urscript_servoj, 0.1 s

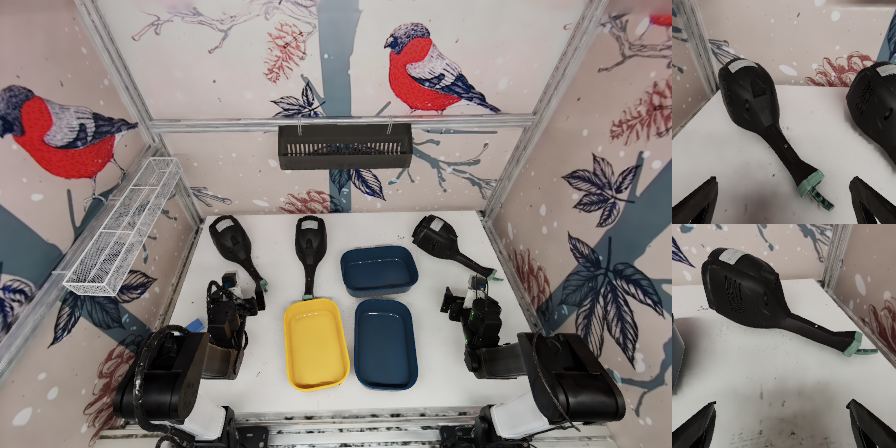R joints 0 88 12 57 10 1, 357 -340 88, 92 -19 -33, -19 -98 3, 91. L joints -1 89 13 65 -6 0, 370 317 119, 97 9 -21, 9 -100 -1, 91. Camera -93 43 896, 67 0 -74, -1 -100 0
servoj([-0.0075, 1.5373, 0.2117, 0.9972, 0.1743, 0.0219]) # right
rq_move(0) # right
servoj([-0.0165, 1.5580, 0.2202, 1.1425, -0.1093, -0.0066]) # left
rq_move(0) # left

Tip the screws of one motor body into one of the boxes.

servoj([-0.0184, 1.5194, 0.2346, 0.9402, 0.1544, -0.0011]) # right
rq_move(52) # right
